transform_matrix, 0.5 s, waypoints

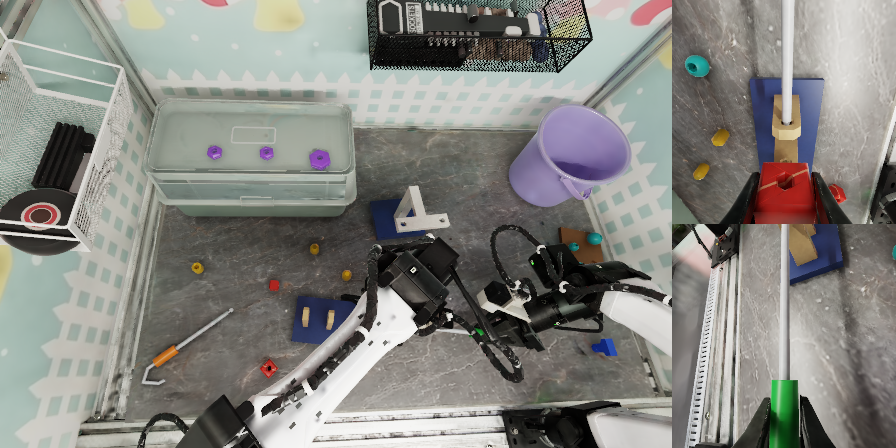R 178 -159 83, -24 73 -64, 88 -12 -47, 19. L 209 65 133, 1 0 -100, -99 14 -1, 32. Camera 127 179 750, 40 -8 -91, -4 -100 7
right matrix: 0.414 0.877 -0.242 0.178 0.673 -0.116 0.731 -0.159 0.613 -0.465 -0.638 0.083; gripper: 0.019
left matrix: -0.138 -0.990 0.008 0.209 -0.990 0.138 -0.004 0.065 0.003 -0.009 -1.000 0.133; gripper: 0.032

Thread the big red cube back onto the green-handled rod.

right matrix: 0.420 0.873 -0.249 0.177 0.675 -0.116 0.729 -0.161 0.607 -0.474 -0.638 0.084; gripper: 0.000
left matrix: -0.138 -0.990 0.007 0.209 -0.990 0.138 -0.005 0.064 0.004 -0.008 -1.000 0.133; gripper: 0.000
